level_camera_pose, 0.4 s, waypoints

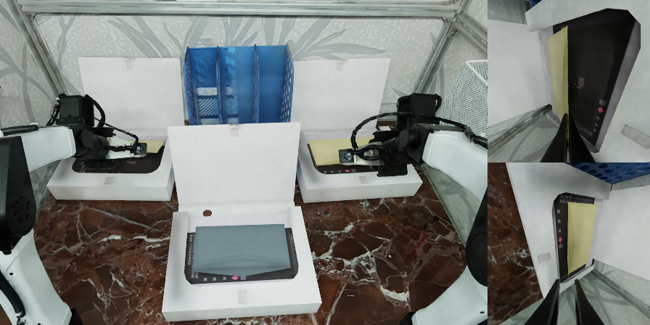R 328 560 543, -5 80 60, -6 -60 80, 22. L -350 602 604, 1 77 64, -1 64 -77, 1. Camera 707, 1 73 68, 100 -1 0
R582640386495580560494440580022 L412651401501577564499564423001

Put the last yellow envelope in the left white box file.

R582640386496579561494439579022 L412655399501578562498562422000
